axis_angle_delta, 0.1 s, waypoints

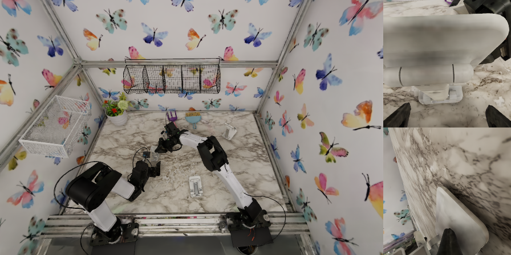R 414 142 18, -9 81 -58, 1 -58 -81, 0. L 329 159 38, 86 -20 -47, -23 -97 -1, 85. Camera -127 -23 875, 64 -6 -77, -9 -100 0

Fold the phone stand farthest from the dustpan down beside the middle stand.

right position: 0.2 -1.3 -2.7; rotation: -0.88 0.20 -0.43 5.7
left position: 1.6 0.6 3.8; rotation: -0.23 -0.91 0.36 10.9; gripper: 8.6
